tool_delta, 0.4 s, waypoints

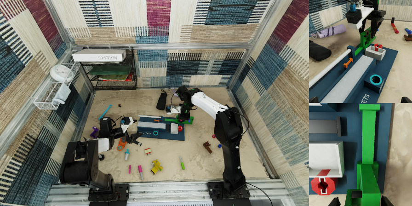R 165 792 515, -15 99 3, 10 -1 99, 47. L -108 738 415, 89 22 41, 42 2 -91, 89. Camera 863, -1 78 63, 100 1 0

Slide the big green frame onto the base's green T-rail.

R501499418495505501501 L500500500500500500500
